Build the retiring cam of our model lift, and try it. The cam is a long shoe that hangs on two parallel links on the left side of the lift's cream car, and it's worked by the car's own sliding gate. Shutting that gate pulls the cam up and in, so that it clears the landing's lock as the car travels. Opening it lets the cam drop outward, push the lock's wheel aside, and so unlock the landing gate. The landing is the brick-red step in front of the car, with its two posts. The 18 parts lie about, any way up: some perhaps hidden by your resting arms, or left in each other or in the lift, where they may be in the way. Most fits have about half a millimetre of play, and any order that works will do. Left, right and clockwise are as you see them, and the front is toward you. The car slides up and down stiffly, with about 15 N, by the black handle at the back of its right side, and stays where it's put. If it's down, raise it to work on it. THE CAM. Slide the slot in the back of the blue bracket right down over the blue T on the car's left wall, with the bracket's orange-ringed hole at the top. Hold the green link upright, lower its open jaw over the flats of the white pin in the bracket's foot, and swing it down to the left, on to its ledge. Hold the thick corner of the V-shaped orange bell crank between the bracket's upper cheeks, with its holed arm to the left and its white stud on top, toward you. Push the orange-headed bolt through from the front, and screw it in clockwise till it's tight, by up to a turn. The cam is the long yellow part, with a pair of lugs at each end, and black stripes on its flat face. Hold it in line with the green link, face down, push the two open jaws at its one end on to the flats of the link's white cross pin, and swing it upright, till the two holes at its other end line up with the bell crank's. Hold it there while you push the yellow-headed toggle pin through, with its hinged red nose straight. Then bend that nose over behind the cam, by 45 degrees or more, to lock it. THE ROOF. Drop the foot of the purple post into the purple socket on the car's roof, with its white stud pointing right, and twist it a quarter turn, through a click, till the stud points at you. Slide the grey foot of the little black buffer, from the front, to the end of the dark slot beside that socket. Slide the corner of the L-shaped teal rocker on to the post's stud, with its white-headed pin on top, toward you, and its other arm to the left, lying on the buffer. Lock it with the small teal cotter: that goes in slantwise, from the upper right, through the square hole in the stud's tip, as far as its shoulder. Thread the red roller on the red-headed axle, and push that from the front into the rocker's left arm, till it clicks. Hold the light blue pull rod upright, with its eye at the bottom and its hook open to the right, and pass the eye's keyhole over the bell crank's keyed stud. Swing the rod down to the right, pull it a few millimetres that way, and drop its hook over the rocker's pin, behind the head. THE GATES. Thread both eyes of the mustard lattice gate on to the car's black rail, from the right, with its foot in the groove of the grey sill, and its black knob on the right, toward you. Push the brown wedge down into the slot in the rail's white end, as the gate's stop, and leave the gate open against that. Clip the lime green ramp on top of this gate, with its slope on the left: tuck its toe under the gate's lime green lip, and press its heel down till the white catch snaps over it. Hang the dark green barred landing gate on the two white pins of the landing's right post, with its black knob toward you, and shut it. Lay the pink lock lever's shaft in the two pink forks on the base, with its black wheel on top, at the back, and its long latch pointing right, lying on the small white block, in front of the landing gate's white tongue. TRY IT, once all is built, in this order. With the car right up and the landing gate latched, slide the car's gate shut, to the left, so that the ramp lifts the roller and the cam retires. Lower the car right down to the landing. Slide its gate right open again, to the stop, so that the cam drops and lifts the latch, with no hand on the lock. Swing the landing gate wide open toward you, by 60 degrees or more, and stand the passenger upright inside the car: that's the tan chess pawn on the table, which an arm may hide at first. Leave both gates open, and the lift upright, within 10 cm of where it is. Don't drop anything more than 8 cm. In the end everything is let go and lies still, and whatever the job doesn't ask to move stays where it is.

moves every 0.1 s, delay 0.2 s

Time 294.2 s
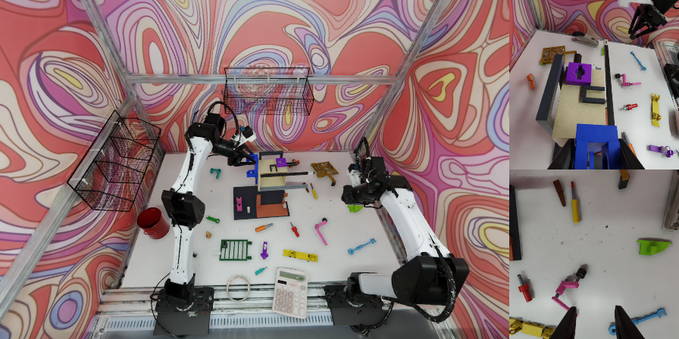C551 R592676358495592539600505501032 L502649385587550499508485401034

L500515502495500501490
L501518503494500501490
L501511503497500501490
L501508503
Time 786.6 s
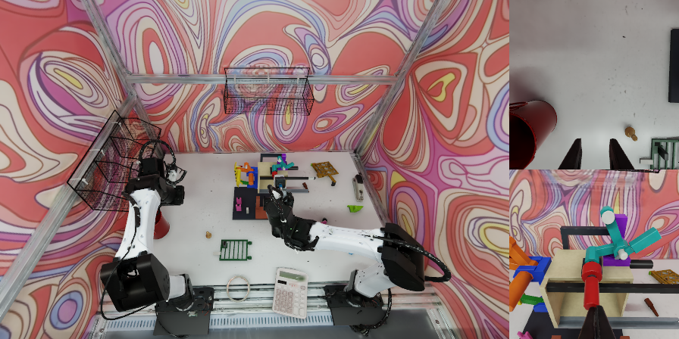C551 R521659364501513599600498499000 L427675357505591540600495501022

R497495514
R498495511
R497495507
R497494507
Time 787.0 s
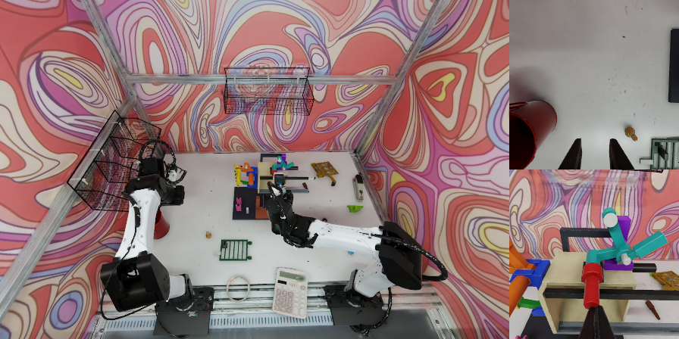C551 R521659366501514599600497499000 L427675357505591540600495501022

R497494507
R497494507
R498495506
R499496506
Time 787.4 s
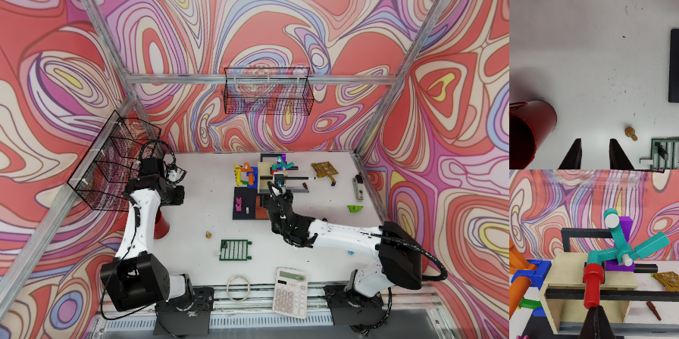C551 R521659367500514599600497500000 L427675357505591540600495501022

R499497505
R499497505
R499497505
R499497505
R499497505
R499497505
R499497505
R499497505
R500497505
R500497505
R499498498
R499498491
R500498487
R499498487
R501499486
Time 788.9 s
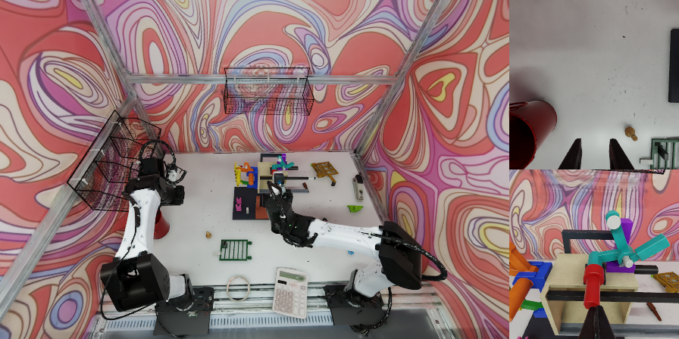C551 R521658367501514599600497500000 L427675357505591540600495501022

R503499484
R505499483
R506499482
R508499482
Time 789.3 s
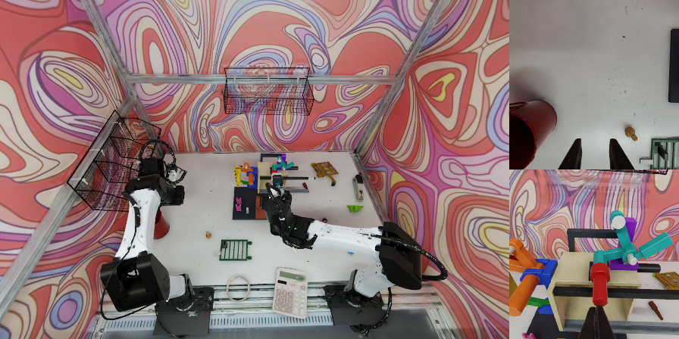C551 R519658364499514599600497501000 L427675357505591540600495501022

R508499482
R508500485
R508500488
R508500490
